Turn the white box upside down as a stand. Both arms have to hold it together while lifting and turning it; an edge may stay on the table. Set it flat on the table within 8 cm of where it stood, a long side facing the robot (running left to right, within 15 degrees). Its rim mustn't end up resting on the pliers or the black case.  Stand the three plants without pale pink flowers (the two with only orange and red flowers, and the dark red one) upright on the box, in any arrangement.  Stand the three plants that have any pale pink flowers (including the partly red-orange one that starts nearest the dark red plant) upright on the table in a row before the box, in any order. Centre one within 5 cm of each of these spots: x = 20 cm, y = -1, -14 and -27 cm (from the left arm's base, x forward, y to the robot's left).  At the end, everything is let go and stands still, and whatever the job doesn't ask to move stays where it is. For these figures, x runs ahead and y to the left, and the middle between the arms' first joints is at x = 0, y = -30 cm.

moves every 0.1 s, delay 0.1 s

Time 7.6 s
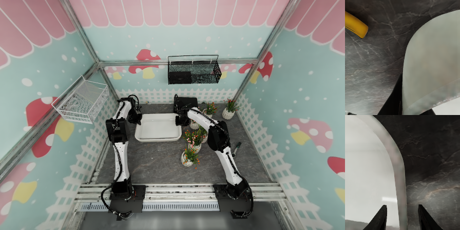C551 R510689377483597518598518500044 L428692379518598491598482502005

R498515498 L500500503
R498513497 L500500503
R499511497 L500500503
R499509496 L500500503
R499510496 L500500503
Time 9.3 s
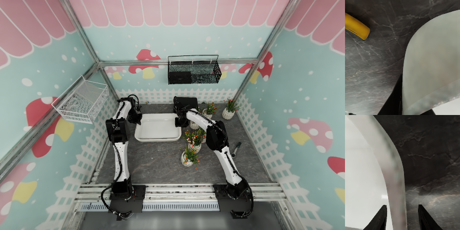C551 R510693376483597516599517500044 L428692380517598492598483501005

R500499500500500500460
R500498500500500500478
R501498501
R501498501
R501498501
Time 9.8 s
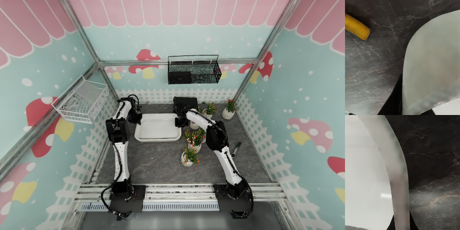C551 R509693376482597515598518502005 L428692380517598492598483501005

R501490501 L501492499
R501482501 L501484499
R500468505507502501496 L500468503506500500496
R500458509514502501496 L500454507513500500496
R500453511520502501496 L500449509519500501496
R500445515526502502496 L500440512524500500496
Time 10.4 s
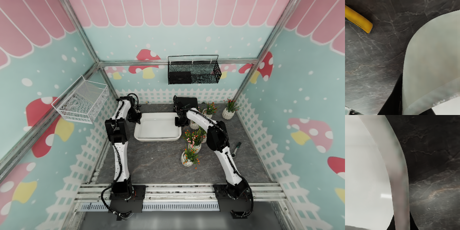C551 R509688374482597518598518502005 L428686379517598495599483501005

R500444520530502502496 L500439516529500500496
R500449524532502501496 L500445520530501500496
R501454524532502501496 L501452520531501500496
R502455525533503501496 L502454521532501499496
R502453524535503500496 L502453520533501499496
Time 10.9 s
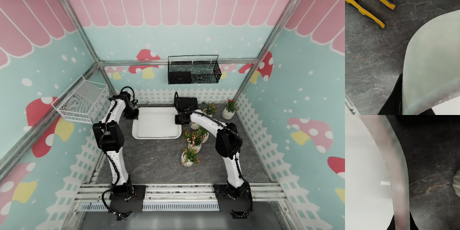C551 R509675375480588542598519507005 L428670379514597521599486497005

R502449525537503501496 L502449521535502499496
R502449524538503501496 L503450521536502499496
R503452523539504501496 L503452520537503499496
R503454520539504501496 L503456518537503499496
R503454518540504501496 L503457517538503499496
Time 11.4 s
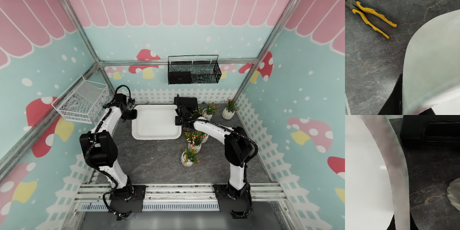C551 R508669376479572566598517513005 L427662378513586549599489493005

R504452516540504500496 L504456515539503498496
R504449514541504501496 L504453513539504498496
R504447511541504501496 L504451511540504499496
R505446507541505501496 L505450509540505499496
R505449503541505501496 L505453505539505499496
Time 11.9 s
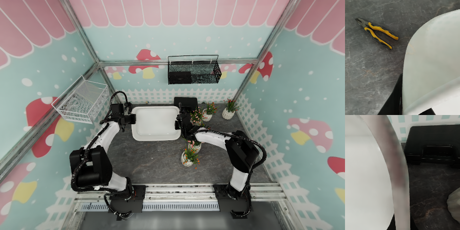C551 R508668374478548585597513518005 L427659373512568572599493490005

R506451500540505501496 L506456503539505499496
R506454497539505502496 L507459501538505499496
R506458495538505502496 L506461499538505500496
R504469497531505503496 L504470503531505501496
R504478499524504504496 L504478506525504501496
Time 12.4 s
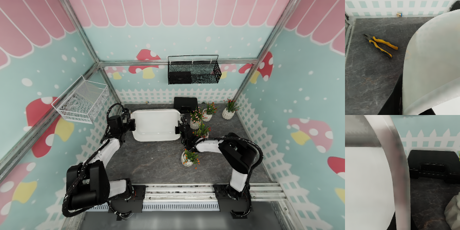C551 R508667370478521595598506521005 L427660368513545588599495488005

R505482500519504503496 L505482508519504501496
R505485499515504503496 L505486508516504501496
R505487499513504503496 L505488508514504500496
R504488498512504503496 L505489507513504500496
R504489499510503502496 L504489506511503500496
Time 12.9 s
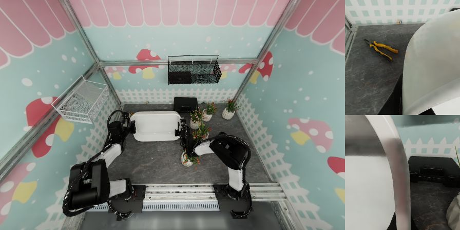C551 R508669370479511597598505520005 L427661368514536592599497487005

R504489499508502502496 L504489506509503500496
R503489499506502502526 L504489506507503500496
R503489499505502502526 L504490506506503500496
R503490499505502502520 L504489505506503500496
R502490499505501501500 L504489505506503500496
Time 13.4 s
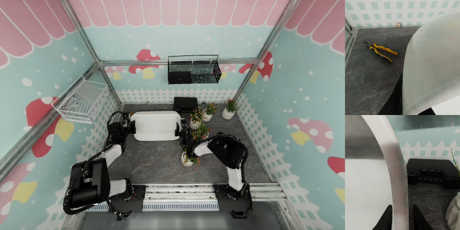C551 R509668370481508598598505519029 L427661368514535593599497486005

R502491499505501501500 L503489505506502501496
R501494500504500500500 L503489505506502501496
R500493501500493498522 L502489504506501501496
R499491501497486497522 L500489503505501501496
R499488502494480495529 L500490502504500501496
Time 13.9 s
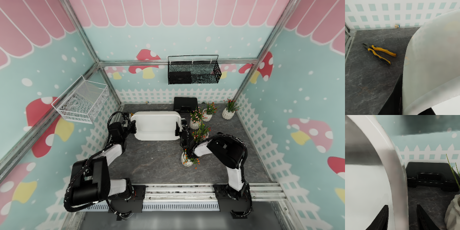C551 R509668369477507597597504522051 L428661368516533593599497484005

R498480503494476496518 L499491502504500501496
R494479501493474495527 L500492502503500500496
R490486497492472494518 L499493502
R488493495490471492516 L500495501
R487493494490471492507 L500496501
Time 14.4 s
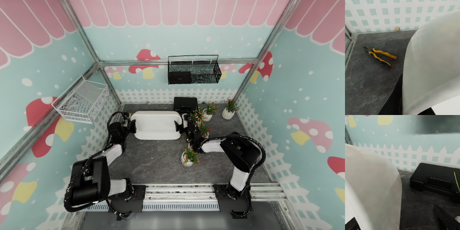C551 R510662371455515588589503546088 L428660369516531594599499483005

R487489495491471493500 L499497501
R486483495492470493500 L500497501
R487482495492470493500 L500497501
R488483494492471493500 L500497501
R489485491491471493500 L499497501
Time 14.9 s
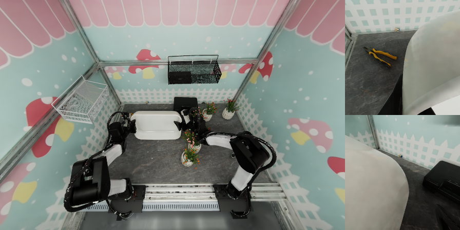C551 R508659374433527569572501570091 L428660369516530594599498484005

R490487490490471493500 L500497501
R491490489490471493500 L500497501
R493494489488471493500 L500497500
R493503488486472492500 L500497501
R495508486484472491500 L500497501
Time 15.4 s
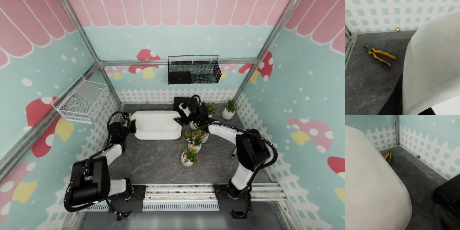C551 R505652375418536544548501588091 L428660369516530594599498484005

R495507484484472492500 L500497500
R497504482483473492500 L500497500
R499502481483474493500
R502500481483475493500
R503499480483475494500
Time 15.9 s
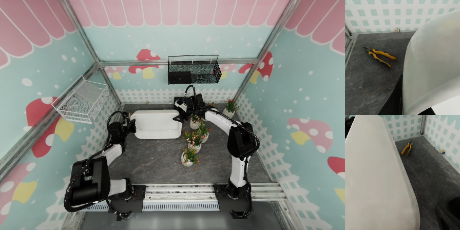C551 R499652375413548513519509598091 L428659369516530594599496485005

R505497479482476494500 L501501499
R509498478484482496500 L502502499
R513499476486489498500 L503503499
R516498476488495499500 L504503498499503502496
R513493483491498501460 L503503499
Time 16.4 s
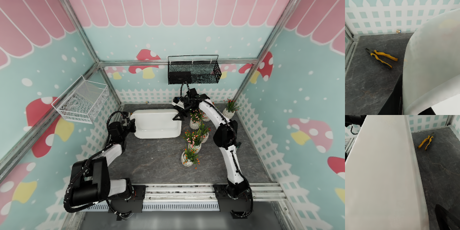C551 R499653373416554491501518598091 L428658369516529594599499484005

R509491488493499502460 L501503499
R509491493495500501460 L501503499
R510490494496500501460 L501503499
R509490494497500501460 L502502499
R507490496498500502460
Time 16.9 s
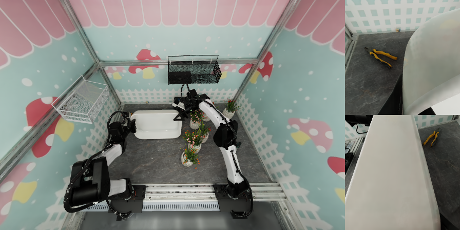C551 R499653371417554488500522598070 L428659369516531594599498484005

R505489497
R504489497 L498498500
R504489497 L498498500
R504489497 L498498500
R504489497 L498498500
R504489497 L498498500
R504489497 L498498500
R504489497 L498498500
R504489497 L498498500
R504489497 L498498500
R504489497 L498498500
R504489497 L498498500
R504489497 L498498500
R504481495505499503490 L498489499507500500496
R504472492510499503490 L498481498512500500496
R504469490514499503490 L498477497516500500496
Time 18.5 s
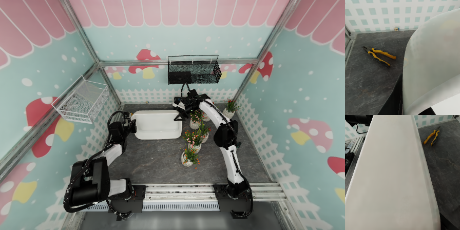C551 R500653371417555489501521598070 L429659369517530594599498483005

R502467490518499503490 L496475497520499501496
R501475490519498504490 L494480497521499501496
R500483491519498504490 L493487497522498501496
R499493491519497504490 L493497498521498501496
R498499491520497504490 L492502497522497501496
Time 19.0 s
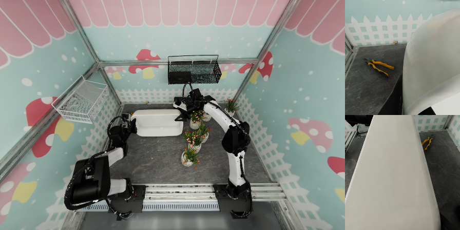C551 R501648367418557501502502600070 L431656368519511598598500481005

R497495493516496504490 L490497497518497502526
R496488495512495505490 L489489497514496502526
R493490497507495504490 L487492497508494502519
R489491498506497504490 L489505498501493500500
R488491498505497504490 L487514500497492499500
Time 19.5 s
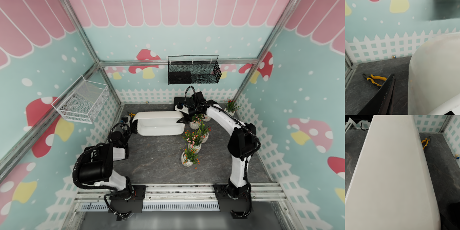C551 R504650366417556504501493600070 L432650367524491597597506476029

R488491498505498504490 L486519501495491499500
R489490499505498503490 L487518498492493504518
R491490500505499503490 L489515496490496510518
R492490500504499503490 L494509493489500516525
R494490500504499502490 L500504492490504519515
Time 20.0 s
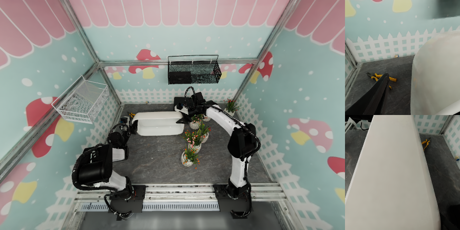C551 R502650365417555504499491600070 L429651366521495598597511480053

R497490499503500502490 L505506493488506520523
R499491499503500502490 L507509495486508520515
R500492498 L507509497485508520523
R500494498 L507509497485508520515
R499496497 L507510497484509520509
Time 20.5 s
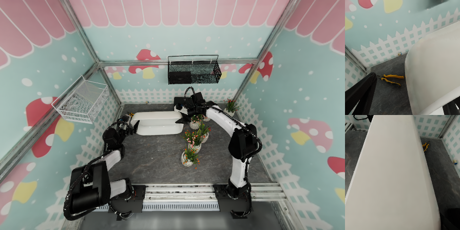C551 R502648365416554506499488599070 L431646363529507596590533471090

R499496497501500500490 L508511496484509520500
R499496496502501500490 L508510496484510519500
R500496496 L508510496484510519500
R501496496 L508510496483510518500
R500496498502501501490 L509509494483511518500
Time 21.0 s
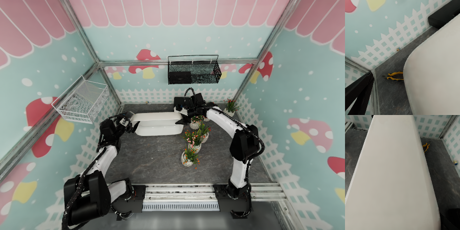C551 R502649363416554506499487599070 L432644364534525591576548458090

R500496498 L509510493483512518500
R500497498503501501490 L510513492482513518500
R499496497 L510517491480513517500
R499495498503500501490 L511520490479514516500
R499495497 L509518488479514516500
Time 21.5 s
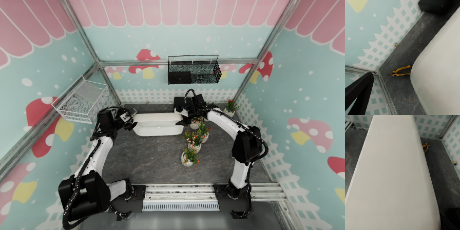C551 R502648361416554508500485599070 L433641365538544581559557442090

R499496497503500501490 L508518487479514516500
R499498495 L507518485479514515500
R500499495 L505517484479513516500
R500500496 L503516484479513516500
R500500496501499499490 L501515483479513516500
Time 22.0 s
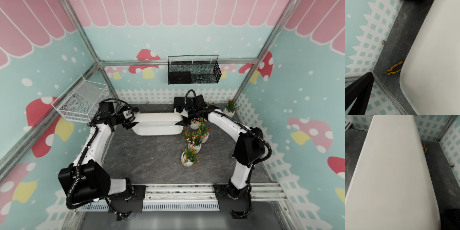C551 R501647360415552510500482598070 L436643365541564564539551423091

R501502496 L500514482478513515500
R502503495501499499490 L500513481478514515500
R502504494 L500511480478514515500
R502505494 L499510479478515515500
R502506494 L498509479478515514500
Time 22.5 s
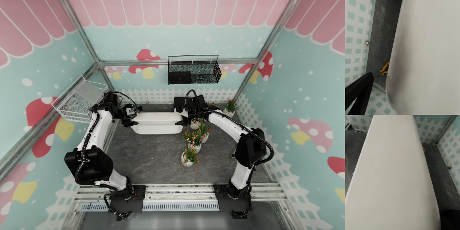C551 R501646360415551512501480598070 L437645363540581542519538409091

R502507494499498497490 L499508478478516514500
R502509493499498497490 L499507479483512511500
R502509493499498497490 L498506480488508508500
R501509493498498497490 L497503483493505506500
R501507495498499498490 L498501487495504504500
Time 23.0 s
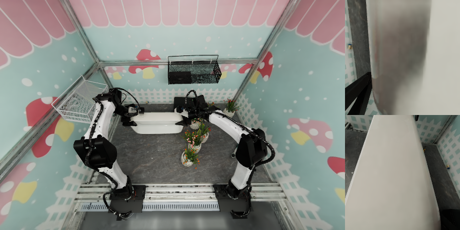C551 R502646360415552512501479598070 L437647360536590524505524403091

R500505496 L499499491497503503500
R500504497 L499498493498503503500
R499503498 L500498495498502502500
R499502499 L500499497
hold
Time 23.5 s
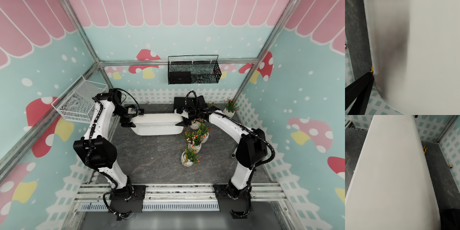C551 R502647359416552511500480598070 L436646358534592521502521402091

hold
hold
hold
hold
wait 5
L501500501500500500460
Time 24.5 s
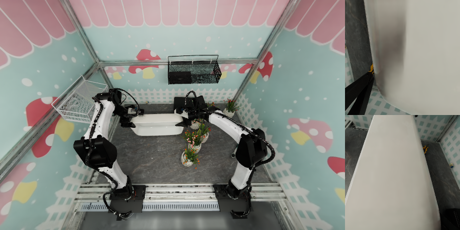C551 R502647359416553510500481598070 L436646358534592520502521402091

L501500501500500500460
L501499502501500499460
R499501498 L501498502502500500460
R499501498 L501498502501500500460
L501499502501500500460
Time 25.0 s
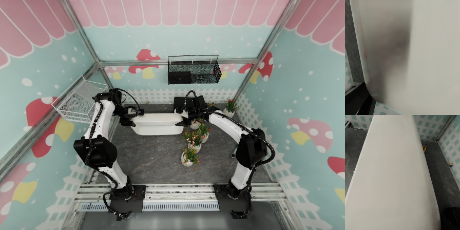C551 R502647359416553511501481598070 L436647357534592519502520402072

R501489501506498500490 L503487505507500500490
R503477504512498500490 L505475508513500500490
R505473508519498500490 L506471512520500500490
R506469510525498500490 L507467514525500500490
R506477511528498500490 L507475515529500500490
R506487513530498500490 L507484518531500500490
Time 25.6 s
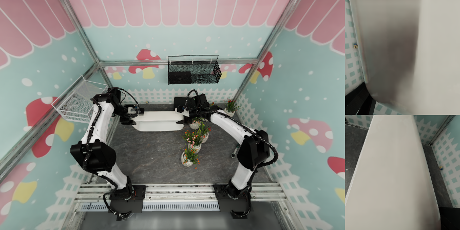C551 R503641362416550520501465594070 L437641359533588534503536407072

R506502515530498500490 L508498521531501500490
R506508518532499500490 L507504525533501500490
R506510520534499501490 L507505528535501501490
R505509521537499501490 L507502529537501501490
R505507522538499502490 L506499530539501502490
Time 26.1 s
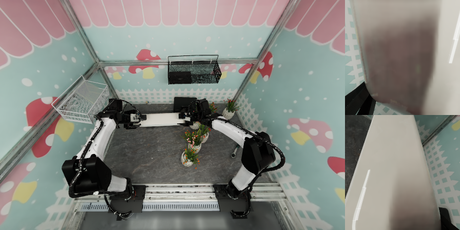C551 R506651364416545531499442582070 L440652361534576556504558419072

R505507522538499502490 L506498531539501502490
R504510521537499502490 L505500529538501503490
R503514521535498502490 L504502528536500503490
R501521517527497502490 L503508521528500503490
R502527512520497502490 L503513517520499503490
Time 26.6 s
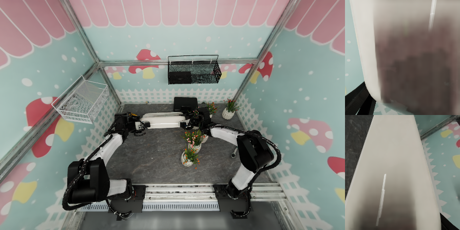C551 R509661369416533544499419559070 L443663367534554577504581441072

R501524508513498501490 L502511513514500503490
R500523504508498501490 L501511508509500503490
R498516500505497500523 L499507504506499502490
R498512498503497500523 L499504501504499502490
R508505492501497500520 L499503500503499502490
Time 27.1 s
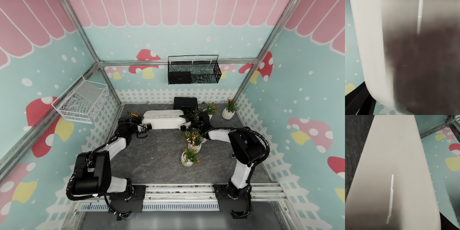C551 R508666369414527543497412548091 L444667371534546582501587451072

R525498495498503501500 L499504498
R539489496497507501500 L498505496502498500490
R544477496498508502500 L498507495502497498490
R540477499498508502500 L497507495502497498490
R532480501496508501500 L497508495502497498490
